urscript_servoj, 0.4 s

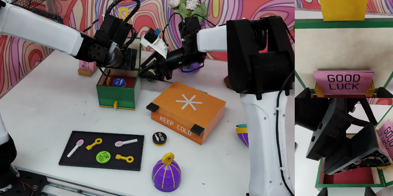R joints 27 126 97 -27 -57 -50, 393 53 132, -10 89 -44, 99 11 0, 44. L joints -33 97 60 -3 -31 -22, 431 142 137, 82 11 -56, 12 -99 -1, 74. Camera -243 -130 566, 74 20 -64, 26 -97 0
servoj([0.4775, 2.1959, 1.6970, -0.4730, -0.9987, -0.8754]) # right
rq_move(134) # right
servoj([-0.5692, 1.6904, 1.0479, -0.0580, -0.5441, -0.3849]) # left
rq_move(48) # left

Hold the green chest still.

rq_move(131) # right
servoj([-0.6563, 1.4754, 0.9341, -0.1530, -0.6280, -0.4548]) # left
rq_move(49) # left
